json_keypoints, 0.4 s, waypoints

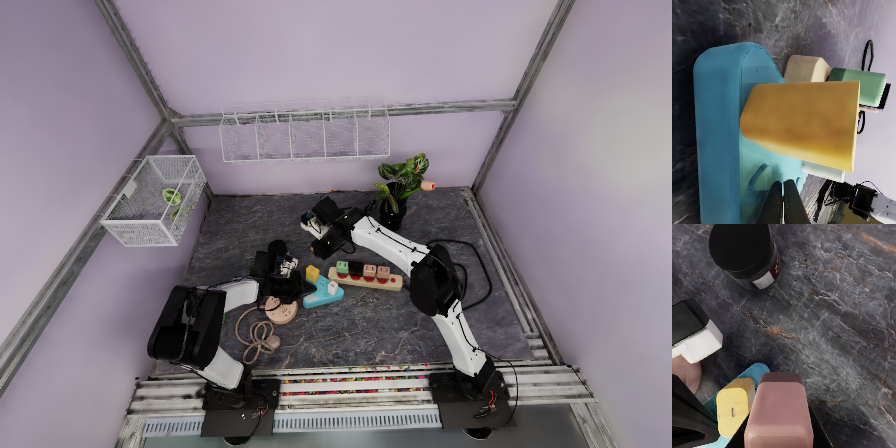R 383 92 117, 20 43 -88, 74 -66 -16, 26. L 281 120 52, 19 -79 -58, 14 -57 81, 0. Camera -111 26 876, 62 1 -78, -3 -100 -3
{"right": {"points": [358.4, 39.9, 222.0, 365.7, 107.4, 120.3, 399.8, 76.8, 113.1]}, "left": {"points": [258.8, 214.9, 121.9, 282.6, 114.5, 59.8, 279.9, 125.8, 43.6]}}

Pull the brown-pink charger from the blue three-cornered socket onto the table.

{"right": {"points": [399.7, 41.7, 199.2, 424.0, 113.1, 105.4, 440.0, 101.3, 102.7]}, "left": {"points": [254.1, 213.8, 115.6, 275.2, 115.1, 49.9, 271.8, 126.9, 34.2]}}
